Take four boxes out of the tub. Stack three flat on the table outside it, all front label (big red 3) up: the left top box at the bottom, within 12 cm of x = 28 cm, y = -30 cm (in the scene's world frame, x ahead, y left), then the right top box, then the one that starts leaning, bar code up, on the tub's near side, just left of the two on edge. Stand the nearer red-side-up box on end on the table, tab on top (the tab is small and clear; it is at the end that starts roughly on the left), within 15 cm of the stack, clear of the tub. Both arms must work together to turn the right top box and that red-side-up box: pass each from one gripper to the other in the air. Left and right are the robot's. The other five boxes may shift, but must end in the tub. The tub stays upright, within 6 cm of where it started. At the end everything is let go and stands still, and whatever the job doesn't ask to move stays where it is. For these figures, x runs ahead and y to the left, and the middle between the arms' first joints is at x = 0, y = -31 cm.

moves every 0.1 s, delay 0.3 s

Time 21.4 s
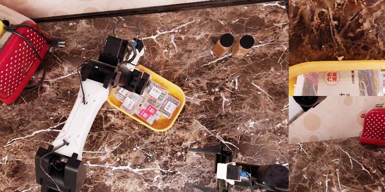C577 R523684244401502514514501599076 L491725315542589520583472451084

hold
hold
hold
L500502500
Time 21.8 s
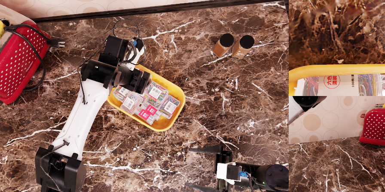C577 R523684244401502514514501599076 L491724315542589521583472451084

L501504500
L502506501
L503507501
L503509501
L503511501
L501511501
L500511501
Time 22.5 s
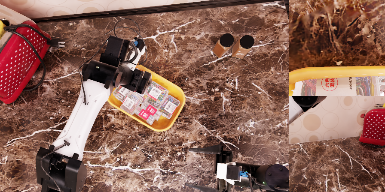C577 R523684244401502514514501599076 L492724315542588521583473451084

L499509500
L499508500
L499507500
L499507500
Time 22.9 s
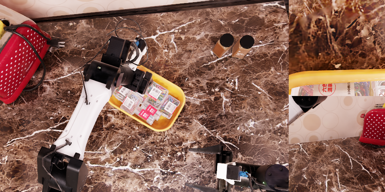C577 R523684244401502514514501599076 L493725315542588521583473451084

L499507500
L499506500
L499502500
hold
hold
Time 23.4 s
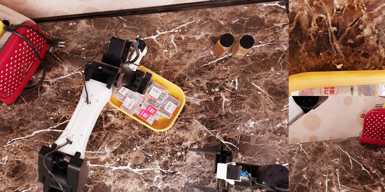C577 R523684244401502514514501599076 L493727315541589520583473451084

L500501501
L501502502
L501504502
L502506502
L500500500
L500500500
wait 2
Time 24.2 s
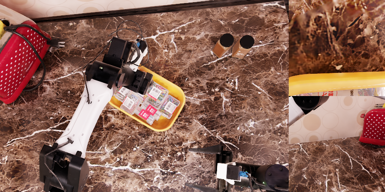C577 R523684244401502514514501599076 L494728315542589520583473451084

L500500500500500500473
L499500500500500500473
L499500499500500501486
L499501498499501501490
L499501498499501501490
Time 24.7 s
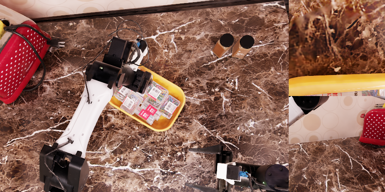C577 R523684244401502514514501599076 L494727316542588521583473451068

L499501498499500501490
L499501498
L499501498
L499501498
L500501498
L500501498
L500501498
L500501498
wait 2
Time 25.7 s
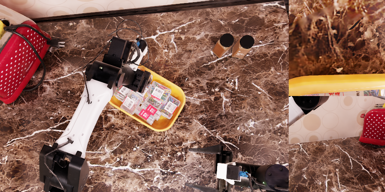C577 R523684244401502514514501599076 L493727316541588521583473451068

L500493499501501499490
L500484499502501498490
L500466496506500497490
L500447493509500496490
L503444480512499496490
L508443473516498496490
L512449478518498495490
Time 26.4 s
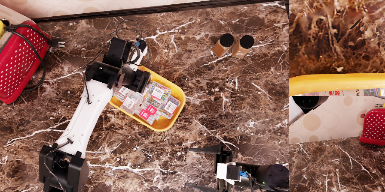C577 R523684244401502514514501599076 L493726314541589521583473452068

L517454482520497494490
L517464482520496494490
L515470477520494495490
L513468488518495494490
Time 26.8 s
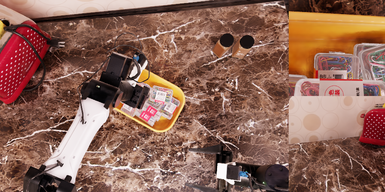C577 R523684244401502514514501599076 L493719300539589525583477450068

L513471486517494494490
L512474484517493494490
L511474475517493495490
L511474480514494495490
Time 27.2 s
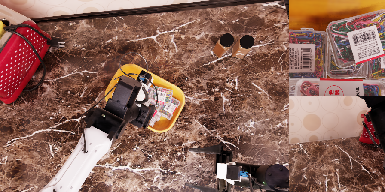C577 R523684244401502514514501599076 L497718289538585536584484449068

L513471484516494493490
L512471482517493493490
L511472475518492493490
L511473481515494493490
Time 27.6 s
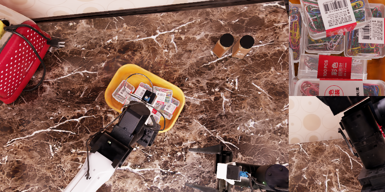C577 R523684244401502514514501599076 L499718277535583543586490450068

L511476480514493493490
L510479478515492493490
L510479471516492494490
L509478479513493493490
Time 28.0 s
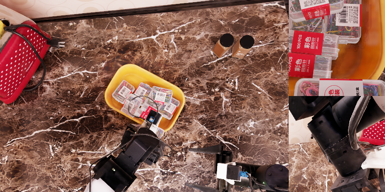C577 R523684244401502514514501599076 L502716268534580550587494450068

L509479486515492491490
L510482487516491489490
L509487482516491490490
L512496484514493489490
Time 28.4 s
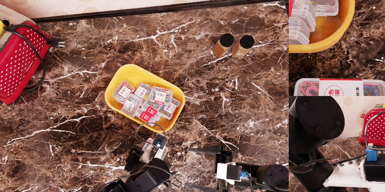C577 R523684244401502514514501599076 L504719255530578555587501451068

L511498494514492488490
L510501501512492487490
L510496506510492488490
L509496508508494488490
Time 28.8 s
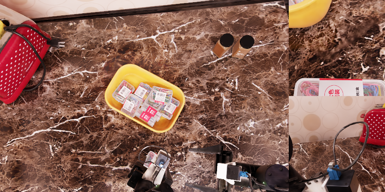C577 R523684244401502514514501599076 L505726245528573562588507453068

L510494509508495488490
L509497508507496489490
L508498507506496490490
L509495507506497490490
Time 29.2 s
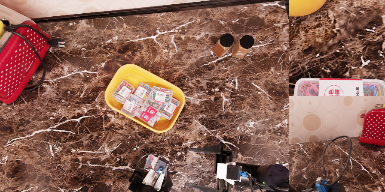C577 R523684244401502514514501599076 L505730244527571565589506456068

L509490507506497490490
L507492506505497491490
L506494505504498492490
L505497505504498492490
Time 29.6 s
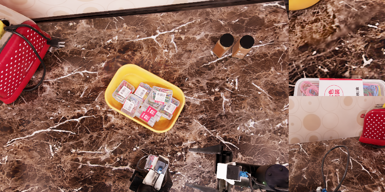C577 R523684244401502514514501599076 L506733245528569567590506457068

L503500504504498493490
L502499503503498494490
L500498502502498496490
L499498501501499497490
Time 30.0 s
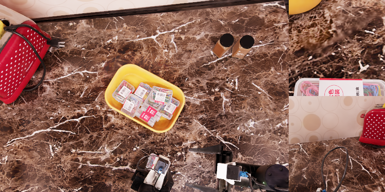C577 R523684244401502514514501599076 L507733245530567568590503457068

L499498501501499497490
L499499501501499497490
L499499501501499497490
L499498501
L499498501
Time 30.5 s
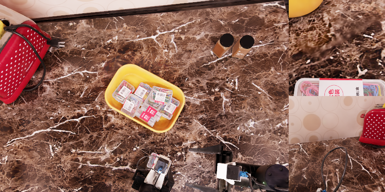C577 R523684244401502514514501599076 L508733246530566569591502458068

hold
hold
hold
hold
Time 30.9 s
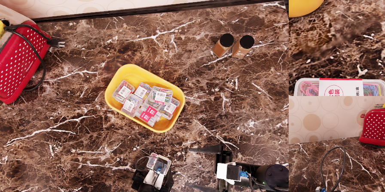C577 R523684244401502514514501599076 L507733246531565569591501458068

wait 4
L500499500500500500521
L500499500500500500521
L501498500501500500515
L503496501
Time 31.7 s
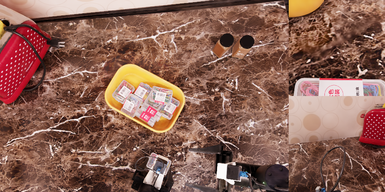C577 R523684244401502514514501599076 L507734246531565569591501458080

L503496502
L502496502
L500491497
L497486491
L493476497498499500500
L488471506495497503500
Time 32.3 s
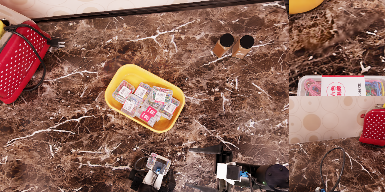C577 R523684244401502514514501599076 L507733245531565570591502458087

L489474522491496505500
L492480533489497506500
L493487536487498507500
L495494532485500508500
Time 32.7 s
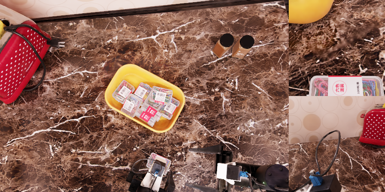C577 R523684244401502514514501599076 L505723249528566570593501462087

L498498531484502509500
L499501530483502509500
L500501530483501508500
L501500530482501506500
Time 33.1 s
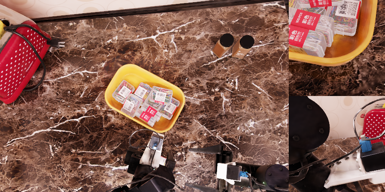C577 R523684244401502514515501599076 L504715264521573565595501468087

L502500530482501506500
R499498500 L502501530482500505500
R498495501 L503502529481500505500
R498494501 L502505523482500504500
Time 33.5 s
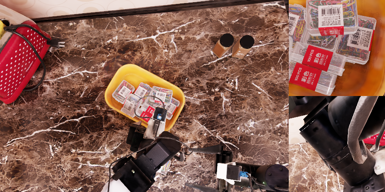C577 R523684244401502514515501599076 L506711278516581557596501471087

R491486501 L502506520482499504500
R486482500 L501508515482499503500
R487484500 L501509509485500503500
R487500500496501498500 L498512501487500503500
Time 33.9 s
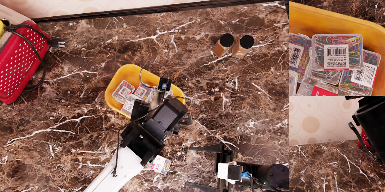C577 R523681245401500515515499599076 L508707289514586549596500474087

R486515500495501497500 L497514495488501503500
R484520498495501497500 L499512497490501501500
R487519499496502498500 L500511499492500500500
R490514499 L499511500493500500500
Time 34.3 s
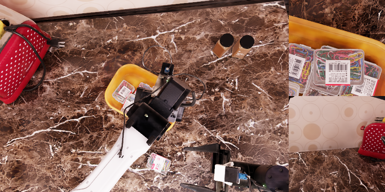C577 R517676244401501513513499599076 L509706293511590542597500474087

R494515500 L500511500494500500500
R496516499 L500511500495500500500
R498518498 L500511499495500500500
R498517496 L500511499496500500500
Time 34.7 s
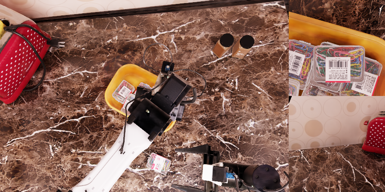C577 R514679244401501514514499599076 L509706293511591539597500475087

R498516496 L500510500496500499500
R499512497 L501510500496500499500
R500510497 L500509501497500499500
R500509497 L500506500
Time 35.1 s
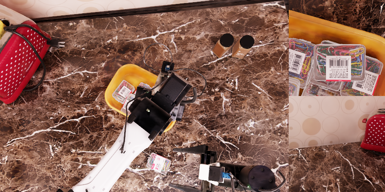C577 R513682244401501515515499599076 L509707293511592538597499475087

R500510497
R500510497
R500511496
R500509497
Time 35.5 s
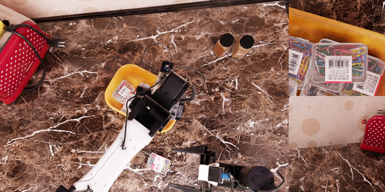C577 R513681244401501515515498599076 L509709293511593536597498475087

R500506498
R500502500
hold
hold
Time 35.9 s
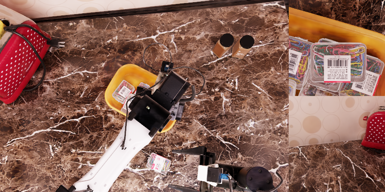C577 R513684244401502515515500599076 L509709293511593536597498475087

hold
hold
hold
L501498501
L501498501
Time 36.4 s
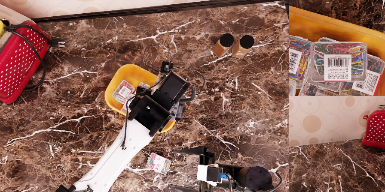C577 R513684244401502515515501599076 L509710293511593535597498475087

L501505504499500501500
L501511507
L502522512497500502500
L501532514496500503500
L501526512496500502500
L500524508496501502500
L502518508
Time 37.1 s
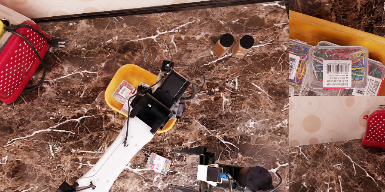C577 R513684244401502515515501599076 L509714296510593535597499475087

L503515507
L503517506
L503516506
L503515507
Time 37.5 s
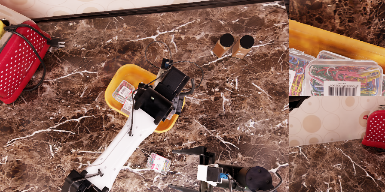C577 R513684244401502515515501599076 L509721298508594532597500476087

L502515506
L502514506
L502513505
L502514505
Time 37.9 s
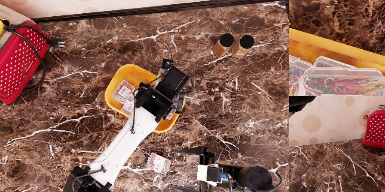C577 R513684244401502515515501599076 L510725300508594532597500476087

L502512504
L501510503
L501508502
L500506501
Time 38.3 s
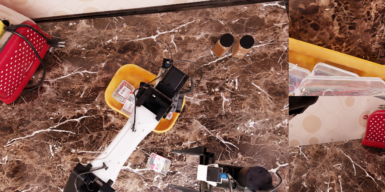C577 R513684244401502515515501599076 L510727300509594532597499476087

L500505501
L501502501
hold
L501498501
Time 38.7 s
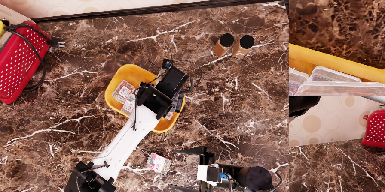C577 R513684244401502515515501599076 L510729301508595531597500475087

hold
L500499500499499500469
L500500499499499500469
L499500499499499500484
